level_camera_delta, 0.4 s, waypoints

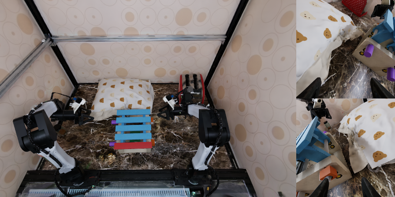R 78 728 498, -94 31 12, 25 42 87, 55. L -355 716 468, 82 47 32, 51 -35 -79, 80. Camera 866, 0 76 64, 100 0 0

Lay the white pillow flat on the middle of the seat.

R498519565458540528501 L444489578484452473501
